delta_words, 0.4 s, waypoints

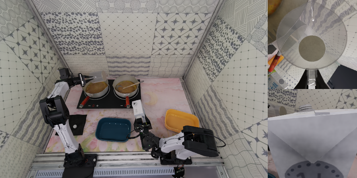R 52 691 340, -15 -3 99, 96 -26 14, 50. L -319 656 641, 83 22 50, -18 -75 63, 13. Camera 890, 1 78 63, 100 -1 0

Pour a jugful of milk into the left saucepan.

R right 0 close 43 L right 5 up 15 near 6 tipaway 2 cw 3 tipright 2 close 13
